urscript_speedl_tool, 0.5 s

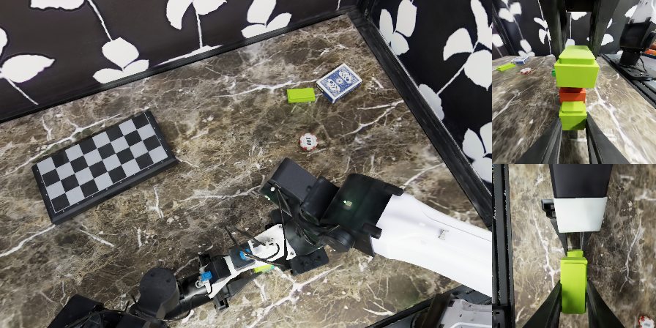R 44 641 104, -37 92 -13, -35 -1 94, 31. L 2 715 90, 91 16 39, 40 -2 -92, 31. Camera 759, -1 92 39, 100 1 0

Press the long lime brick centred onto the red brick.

speedl(in_tool([-0.019, 0.008, 0.012, 0.00, -0.01, 0.00]), a=5) # right
rq_move(202) # right
speedl(in_tool([0.000, 0.000, 0.000, 0.00, 0.00, 0.00]), a=5) # left
rq_move(194) # left
